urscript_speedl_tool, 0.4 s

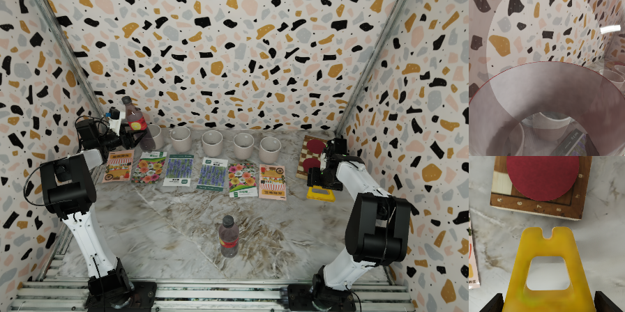R 341 768 502, 8 93 35, 98 -1 -18, 75. L -362 683 692, 72 13 68, 69 -19 -69, 60. Camera 875, 1 77 63, 100 -2 0

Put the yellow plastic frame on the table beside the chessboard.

speedl(in_tool([-0.106, -0.014, 0.031, 0.06, 0.00, -0.14]), a=5) # right
rq_move(92) # right
speedl(in_tool([-0.018, 0.047, 0.027, -0.18, -0.01, 0.16]), a=5) # left
rq_move(153) # left
